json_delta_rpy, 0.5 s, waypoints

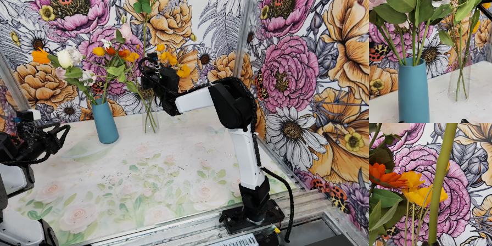R 525 -29 361, 90 31 30, 31 -95 6, 4. L 338 286 244, 82 -57 8, -58 -82 2, 45. Camera -284 7 633, 80 -20 -57, -25 -97 0

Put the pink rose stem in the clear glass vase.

{"right": {"position": {"x": 2.2, "y": -1.6, "z": -79.6}, "rotation": {"roll": -0.3, "pitch": -0.1, "yaw": 0.1}, "grip": 0.00}, "left": {"position": {"x": -0.1, "y": 0.1, "z": 0.1}, "rotation": {"roll": 0.1, "pitch": 0.0, "yaw": 0.1}, "grip": 0.49}}
